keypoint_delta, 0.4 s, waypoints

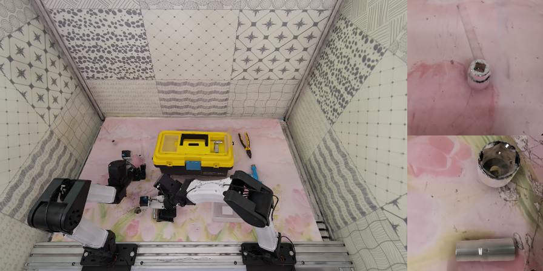R -185 834 288, -58 81 -7, -11 1 99, 70. L -336 829 505, 1 53 85, 100 -3 1, 92. Camera 873, 0 76 65, 100 0 0

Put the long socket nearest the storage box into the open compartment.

R485518503500500496497498504 L500500500
